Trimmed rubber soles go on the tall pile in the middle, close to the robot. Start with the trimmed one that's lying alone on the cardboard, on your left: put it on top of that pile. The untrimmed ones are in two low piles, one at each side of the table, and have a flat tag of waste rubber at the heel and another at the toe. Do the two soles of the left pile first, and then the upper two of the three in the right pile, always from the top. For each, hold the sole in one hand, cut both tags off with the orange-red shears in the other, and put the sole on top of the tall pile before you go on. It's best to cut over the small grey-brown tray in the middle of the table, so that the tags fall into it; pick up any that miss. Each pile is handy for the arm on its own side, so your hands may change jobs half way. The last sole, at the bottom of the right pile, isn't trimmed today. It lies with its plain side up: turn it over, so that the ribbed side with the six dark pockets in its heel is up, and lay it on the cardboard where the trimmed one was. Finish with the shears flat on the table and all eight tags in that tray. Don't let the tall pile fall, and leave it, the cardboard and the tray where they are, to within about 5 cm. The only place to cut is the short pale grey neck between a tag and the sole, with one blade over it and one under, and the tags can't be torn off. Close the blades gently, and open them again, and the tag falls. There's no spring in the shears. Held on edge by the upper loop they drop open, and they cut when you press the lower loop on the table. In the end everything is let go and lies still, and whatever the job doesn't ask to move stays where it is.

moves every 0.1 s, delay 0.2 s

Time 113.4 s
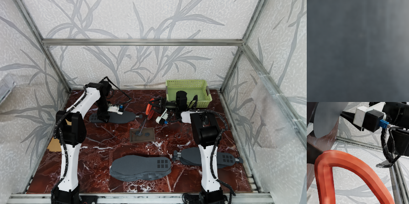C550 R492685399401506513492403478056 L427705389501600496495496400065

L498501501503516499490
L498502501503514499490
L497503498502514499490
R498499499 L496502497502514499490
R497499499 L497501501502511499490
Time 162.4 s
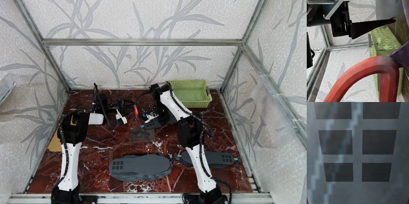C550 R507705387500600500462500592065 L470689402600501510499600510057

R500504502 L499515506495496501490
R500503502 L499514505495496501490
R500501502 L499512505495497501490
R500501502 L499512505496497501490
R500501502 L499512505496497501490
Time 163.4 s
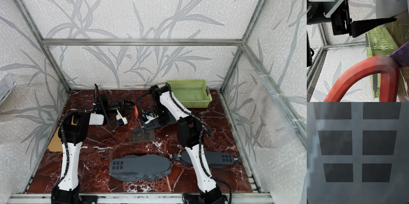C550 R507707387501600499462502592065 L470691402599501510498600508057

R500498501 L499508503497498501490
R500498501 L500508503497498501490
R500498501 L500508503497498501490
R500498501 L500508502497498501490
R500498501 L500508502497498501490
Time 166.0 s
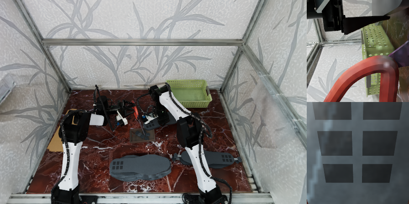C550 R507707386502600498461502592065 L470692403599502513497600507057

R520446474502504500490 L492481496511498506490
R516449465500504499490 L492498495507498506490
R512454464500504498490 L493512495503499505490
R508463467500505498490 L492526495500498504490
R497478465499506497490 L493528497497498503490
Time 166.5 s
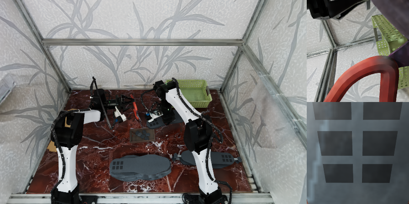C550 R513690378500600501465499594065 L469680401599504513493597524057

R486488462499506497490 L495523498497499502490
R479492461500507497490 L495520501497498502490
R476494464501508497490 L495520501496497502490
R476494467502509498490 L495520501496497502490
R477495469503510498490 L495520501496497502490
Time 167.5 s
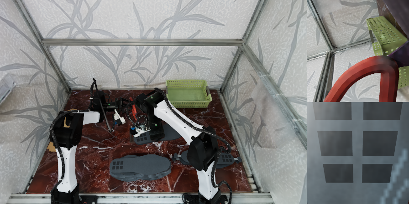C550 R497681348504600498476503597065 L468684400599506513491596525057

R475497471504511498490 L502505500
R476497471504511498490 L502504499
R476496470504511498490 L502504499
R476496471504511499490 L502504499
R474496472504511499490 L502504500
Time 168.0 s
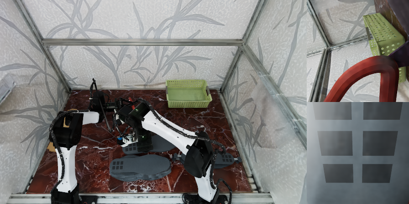C550 R485681333506600499485502599065 L467686400599507515489597523057

R473498474503511499490 L502503500
R475500477503511498490 L501501501
R480505483502509497490 L501499502
R488513491501507496490 L501498502
R493518499501506496490 L501498502
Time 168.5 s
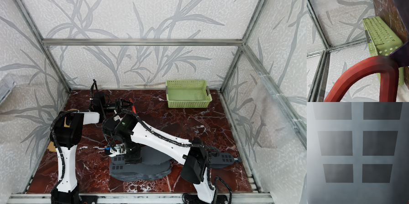C550 R475679320505600500493500600065 L467687400599507513490597521057

R495520502501504496490 L501497502
R495522502501503496490 L501497501
R495522502501502496490 L501497501
R494518502501501497490 L501497500
R495516502502500497490 L501497500
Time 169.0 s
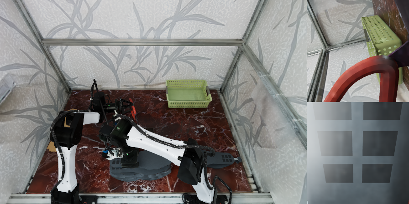C550 R474683319508600499498501600065 L467687400599508514489597521057

R495517503 L500497499
R496519503 L500497499
R496519503 L501497499
R496516504 L501497499
R495512504 L500497499
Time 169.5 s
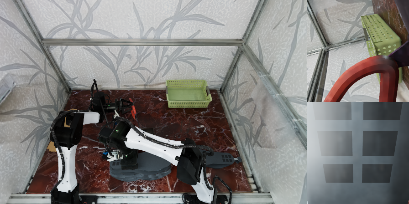C550 R474687318510600499498501600065 L467687401599508515489597521057

R495510504 L500497499
R496509504 L500497499
R497509503 L501498498
R497509503 L500498499
R498508503 L500498499
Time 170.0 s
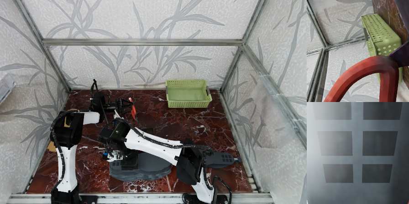C550 R474688319509600499498501600065 L467687401599508515489597521057

R499506502 L500498499
R500503502 L500498498
L500498498
L500498499
L500498498
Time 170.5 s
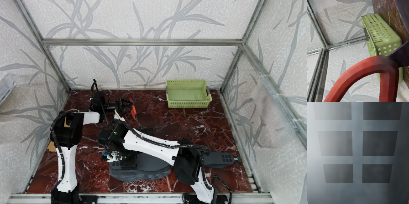C550 R473690319511599501498499600065 L467687401599508515489597522057

L501498498
L501498498
R500500499499500500522 L500498499
R500500499499500500522
R500500499499500500520
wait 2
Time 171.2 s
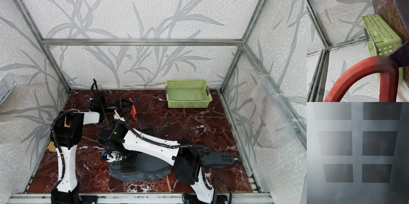C550 R473690319511599501498499600085 L467687401599508515489597522057

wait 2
R506479501501505504500
R513458503502510508500
R526458506503514508500
R536461510503515508500
R545473513502516506500
R535487509501512503500
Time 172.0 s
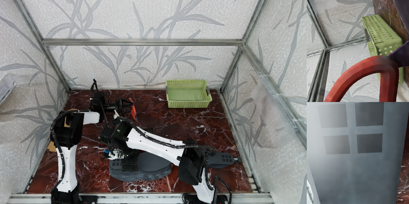C550 R479682321507600502507497600086 L467687400599507514489597522057

R532494508500511502500
R532495509500511502500
R539494512501513503500
R530491511502511505500
R529491510503510505500
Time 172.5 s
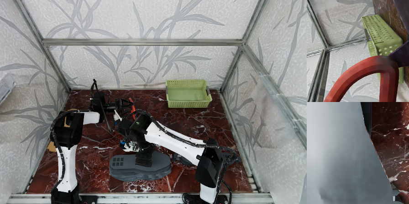C550 R493681324510600499521499598086 L467687400599507514489597522057

R531493510503510504500
R539495512502513503500
R529494510502510504500
R529494509503509504500
R532496508503509504500
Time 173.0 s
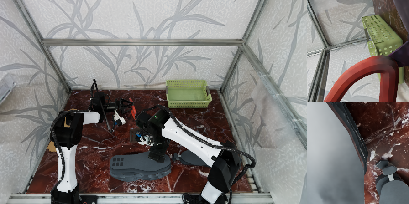C550 R510680329509600498539499592086 L467687400599507514489597522057

R540498509502511503500
R530496509503508503500
R529497507503507503500
R533499506503508503500
R541500507503511503500
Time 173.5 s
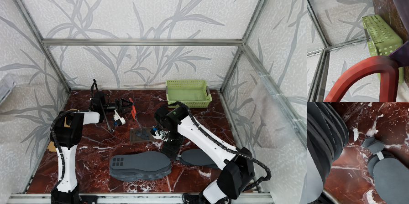C550 R522680332508600497551499586086 L467687400599507514490597522057

R531498507504508503500
R529499506504507503500
R532501505503507503500
R541502506503510502500
R530500505504507502500
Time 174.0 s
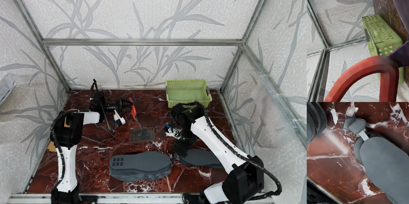C550 R538681333506600495565500576086 L467687400599507514490597522057

R529501504505506502500
R533502504505507502500
R541504505504510502500
R530501505504507502500
R529502505505506502500
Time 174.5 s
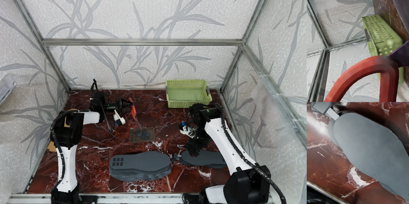C550 R552683334505600494576500565086 L467687400599507514490597522057

R532503505505507502500
R539504504505509502500
R530503505505506501500
R524502505505504501500
R521503505504503501500
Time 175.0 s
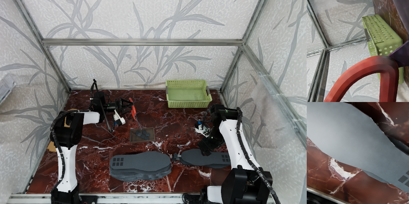C550 R569685334502600495586501550086 L467687400599507514490597522057

R521503504503504501500
R518504504503503501500
R514503505503502501500
R511502505503502501500
R510502504503502501500
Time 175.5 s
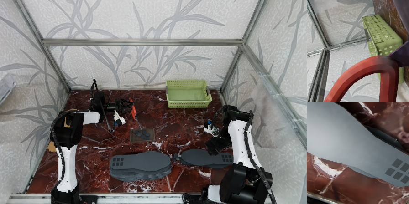C550 R576686335501600496589500545086 L467687400599507514490597522057

R510501504503501501500
R510501504503501500500
R510501504503501500500
R507500505503501500500
R505499504503524500500
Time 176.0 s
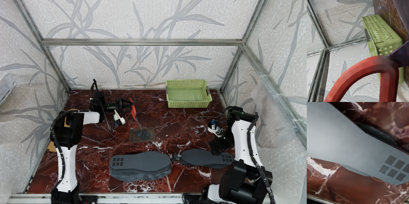C550 R580687335501600496591501541086 L467687400599507514490597522057

R503499504503546500500
R503498504503566500500
R502498505503576500500
R502498505503582500500
R502498505503584499500
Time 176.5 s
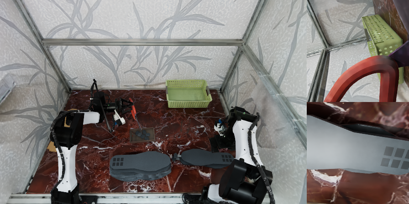C550 R582687334500600496600500494086 L467687400599507514490597522057

R502498505503586499500
R502498504503586499500
R502497504503586499500
R503497504503586499500
R503497504503563499500
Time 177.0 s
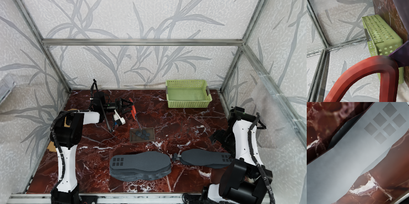C550 R582687333499600495549497413086 L467687400599507514490597522057

R503497504503540499500
R503497504503521498500
R504497504503512498500
R504497504503507498500
R504498504503504498500
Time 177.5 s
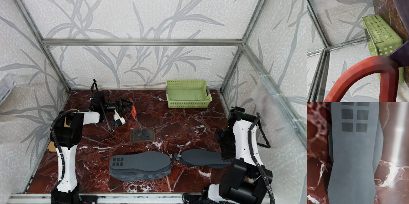C550 R582687332498600496500496400086 L467687400599507514490597522057

R504497504503502498500
R503497503503501499500
R502498502
R501498501
R500498501
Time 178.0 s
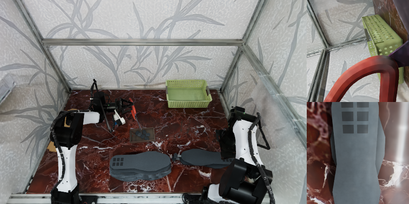C550 R582687332499600497495497400086 L467687400599507514490597522057

hold
hold
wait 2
R499514500
R499529500
R497542500
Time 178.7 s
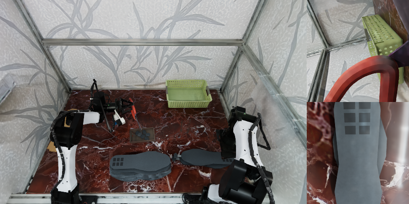C550 R582687333499600499495499400086 L467687400599507514490597522057

R497546502
R498543506
R499539508
R499534508
R499523507
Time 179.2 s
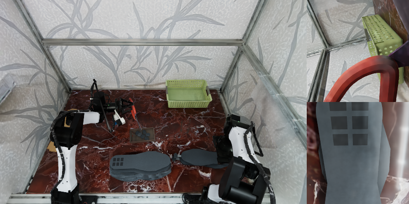C550 R582702331499600498495498400086 L467687400599507514490597522057

R498520505
R497519503
R495521500
R495519499
R496517499498499500500
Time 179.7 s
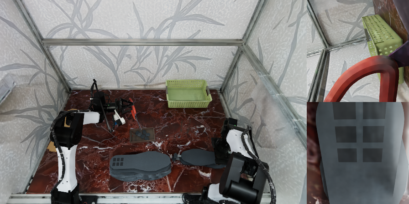C550 R582708333500600501494501400086 L467687400599507514490597522057

R496516499
R495517498
R495517498497499501500
R495514497497499501500
R495511497
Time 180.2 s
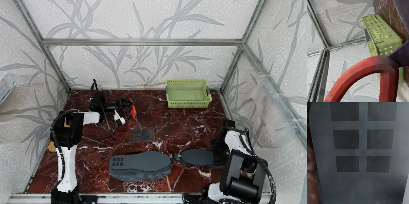C550 R582713334500600501495501400086 L467687400599507514490597522057

R495508497
R495508496497499501500
R495508495497499501500
R495508495497499501500
R496506496497500501500
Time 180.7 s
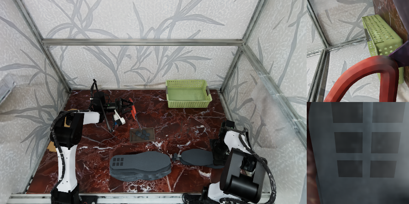C550 R582714334500600501495501400086 L467687400599507514490597522057

R498504498
R499501499
hold
hold
hold
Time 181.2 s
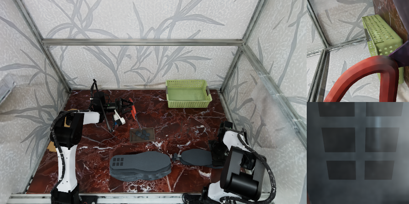C550 R581716333499600499495499400086 L467687400599507514490597522057

R500500499500500500460
R500500499500500500460
R500500499500500500460
R500500500500500500460
R500500500500500500460
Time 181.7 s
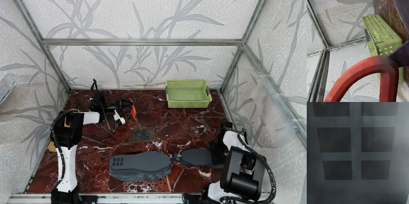C550 R581716333499600499495498400065 L467687400599507514490597522057

R500500500500500500460
R500478504
R499456508500499500490
R490454520501497500490
R481462529502496499490
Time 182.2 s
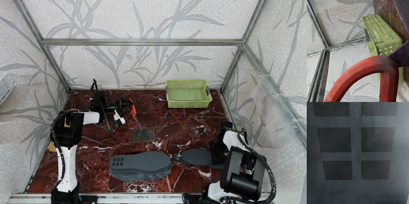C550 R580713333499600497495497400065 L467687400599507514490597522057

R473477528500496500490
R471488526497497501490
R472492529498498500490
R472492533500498500490
R482492524
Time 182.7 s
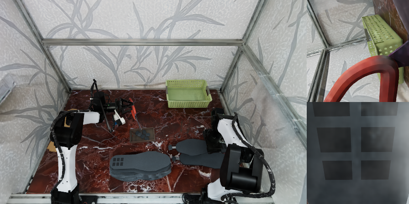C550 R571704346499600498505498400065 L467687400599507514490597522057

R483493526501500500490
R480493528501498500490
R473494536501496500490
R479494527501496500490
R481494526501496500490
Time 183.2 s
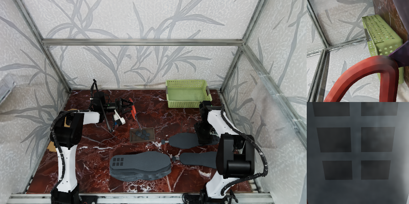C550 R561704357500600498510498401065 L467687400599507514490597522057

R480494527501495500490
R474495535501493500490
R479495526501494500490
R480496525500494500490
R480496526500493500490
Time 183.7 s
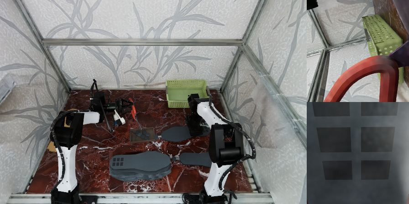C550 R551704368500600499519499402065 L467687400599507514490597522057

R477496533501491501490
R480497525501492501490
R483497519500492500490
R487496516499493500490
R486496517500493500490
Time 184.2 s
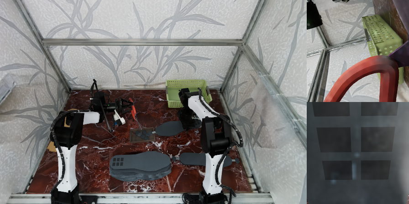C550 R544705378500600499527499404066 L467687400599507514490597522057

R488496515500493500490
R490496511500494500490
R492495510500494501490
R493495509500495501490
R493495509500495500490
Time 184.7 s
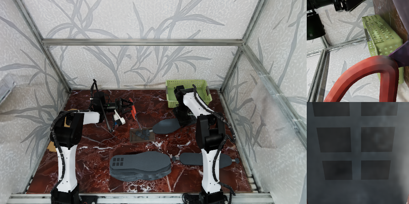C550 R539705383500600499532499405066 L467687400599507514490597522057

R493496509500495500490
R492496509500495500490
R495496506500496501490
R497496504
R499495502
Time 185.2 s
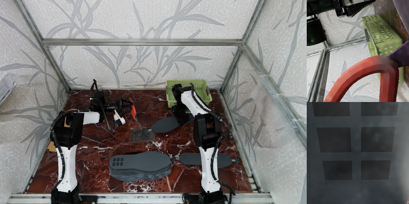C550 R537705386500600499536499407066 L467687400599507514490597522057

R499495503
R499495503
R499496503
R500498502
hold
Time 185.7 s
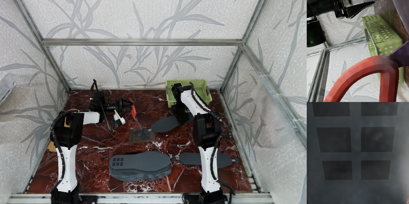C550 R537705387500600499537499407066 L467687400599507514490597522057

hold
hold
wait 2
R486500503
R473500505
R464500510
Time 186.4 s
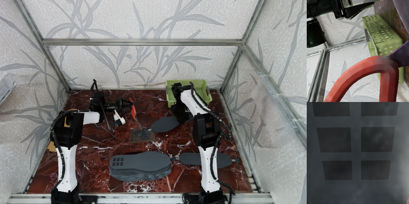C550 R537704387500600499538499408066 L467687400599507514490597522057

R463501509
R476501505
R487501503498504499490 L500503501498500499490
R491501503498504499490 L499505502496500498490
R494502503498503499490 L498509504491500496490
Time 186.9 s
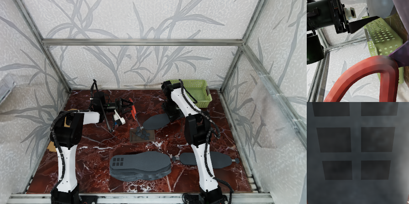C550 R523705392499600500541501409066 L467687400599507514490597522057

R498504500498503499490 L498513506489500495490
R500504496498502499490 L497518507488501495490
R500504497 L498520506488501495490
R500505499 L497520507489500496490
R501505499500502498490 L497518506491499497490
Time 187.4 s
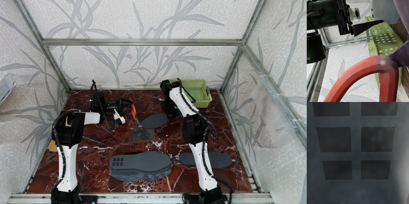C550 R522705393498600498540499408066 L467687401599504513495599512057

R501505500500502498490 L498518506493499498490
R501506501501502498490 L498519505495498499490
R501506501501502498490 L498519505495498499490
R501506501501502498490 L498519505496498500490
R501501503502502498490 L498519505496498500490
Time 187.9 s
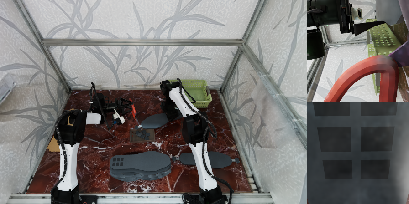C550 R522706392498600496539498408066 L467688402599502511498600508057

R501499504502501498490 L498519506496498500490
R501499504 L498519506496498500490
R501499504 L498520506496498500490
R501499504 L498520505496497500490
R501499504 L498520505496497500490
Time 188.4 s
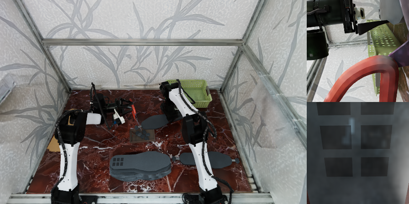C550 R522707392499600496539497408066 L467689402599501511498600508057

R501500504 L498520505496497500490
R501500503 L498520505496497501490
R500500503 L498520505495497501490
R500500503 L498520505495497501490
R500500502 L498519504495498501490
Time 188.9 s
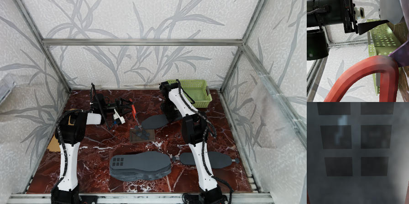C550 R522707392500600497538497408066 L467689402599501511498600508057

L498517503496498501490
L498513503497498501490
L498513502497498501490
L498513502497498501490
R499500499 L498512502497498501490
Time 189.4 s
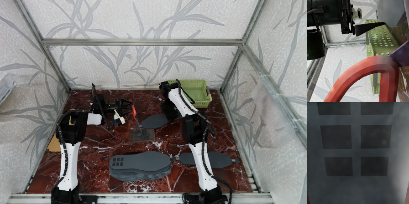C550 R523707393501600499538498407066 L467690402599501511498600507057

R498499499 L498512502498498500490
R498498498 L498510502
R499497498 L498503500
R500499496 L499489499
R500499496 L499483499504501499490
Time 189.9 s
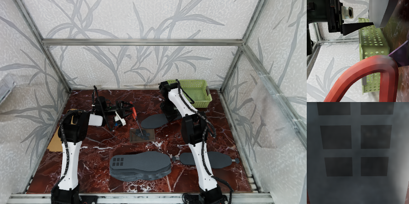C550 R522707393501600499538499408066 L467698403599503514497600500057

R499499496 L499483499504501499490
R510486490499497500490 L501475496509501502490
R521473484499494500490 L502466493514501504490
R525467475499488500490 L498456490518501505490
R525459472501483501490 L495452487519502506490
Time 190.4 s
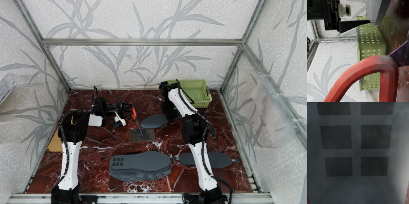C550 R522707392501600498539498408066 L466697403599504515496600502057

R521460470502479501490 L494473485515503505490
R516466470502476500490 L495495484510503503490
R511479479502459500490 L499508487504503502490
R508488488501444499490 L502510489501503501490
R505494495501431499490 L503503494
